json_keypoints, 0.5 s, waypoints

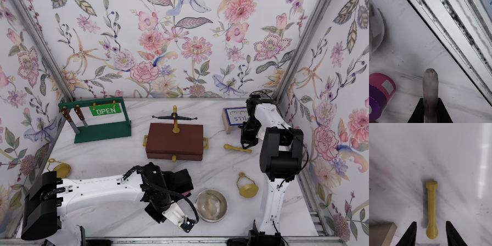R 410 -327 60, 1 4 -100, -98 21 -1, 38. L 100 6 97, -2 -9 -100, -77 64 -4, 16. Camera -144 -53 865, 64 0 -77, -1 -100 0
{"right": {"points": [408.0, -331.9, 179.9, 437.9, -333.6, 60.2, 381.6, -321.3, 59.8]}, "left": {"points": [101.7, 16.6, 216.2, 85.8, 17.8, 95.9, 113.6, -5.2, 97.4]}}

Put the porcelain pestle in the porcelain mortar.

{"right": {"points": [407.9, -331.9, 179.9, 437.2, -333.6, 60.2, 382.2, -321.6, 59.8]}, "left": {"points": [138.3, -99.8, 265.9, 82.0, -128.3, 163.4, 89.5, -146.6, 166.3]}}
